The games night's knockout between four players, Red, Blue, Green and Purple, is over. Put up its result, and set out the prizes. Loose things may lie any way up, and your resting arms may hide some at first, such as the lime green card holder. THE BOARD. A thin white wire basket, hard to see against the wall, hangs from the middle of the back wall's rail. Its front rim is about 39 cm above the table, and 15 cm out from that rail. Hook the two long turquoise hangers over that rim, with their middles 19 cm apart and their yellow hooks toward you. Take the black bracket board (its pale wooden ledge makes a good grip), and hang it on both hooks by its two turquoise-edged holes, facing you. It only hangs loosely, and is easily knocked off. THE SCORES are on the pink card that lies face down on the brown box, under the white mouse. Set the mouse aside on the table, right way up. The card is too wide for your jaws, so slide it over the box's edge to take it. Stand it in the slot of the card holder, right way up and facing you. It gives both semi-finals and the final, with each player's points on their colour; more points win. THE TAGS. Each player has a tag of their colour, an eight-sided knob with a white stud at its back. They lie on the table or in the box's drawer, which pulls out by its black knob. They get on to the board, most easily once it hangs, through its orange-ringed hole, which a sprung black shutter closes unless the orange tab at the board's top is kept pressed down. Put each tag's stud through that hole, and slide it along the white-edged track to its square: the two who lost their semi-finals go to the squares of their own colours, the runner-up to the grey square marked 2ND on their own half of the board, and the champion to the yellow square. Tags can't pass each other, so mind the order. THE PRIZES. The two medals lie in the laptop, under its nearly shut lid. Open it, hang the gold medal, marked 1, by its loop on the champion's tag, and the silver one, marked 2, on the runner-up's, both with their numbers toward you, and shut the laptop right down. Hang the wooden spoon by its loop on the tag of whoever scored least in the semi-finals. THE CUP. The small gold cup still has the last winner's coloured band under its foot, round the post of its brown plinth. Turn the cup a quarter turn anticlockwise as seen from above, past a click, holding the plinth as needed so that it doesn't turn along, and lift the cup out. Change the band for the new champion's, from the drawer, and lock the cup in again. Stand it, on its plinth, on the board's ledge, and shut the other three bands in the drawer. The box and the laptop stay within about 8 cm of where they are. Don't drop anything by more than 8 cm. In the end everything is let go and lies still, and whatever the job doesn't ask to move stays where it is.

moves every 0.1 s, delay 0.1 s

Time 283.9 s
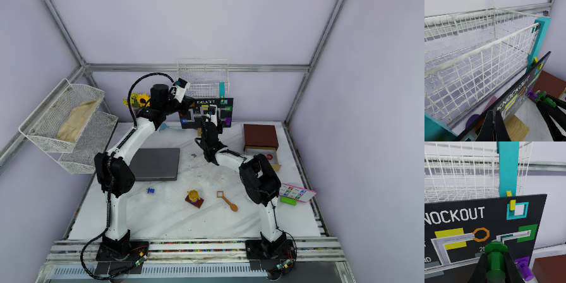C551 R509655417525498597597502475017 L480639423566531569572501431000

R497503509498497499490 L494516499
R497508510496497499490 L498512497
R497511510496497498490 L501504495504502499500
R496513510496497498490 L501502494504502499500
R496515508496497498490 L500499494503501499500
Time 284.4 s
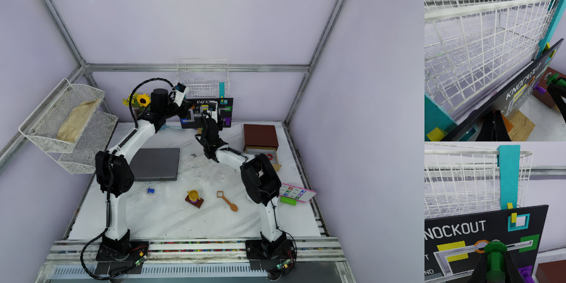C551 R509651420523498597597504477017 L478647425565533568572500431000

R496516507496497498490 L500498494
R496514507496497498490 L500500494
R496512508496498498490 L500503494
R496512508496498498490 L500505494
R497513507496498498490 L500505494
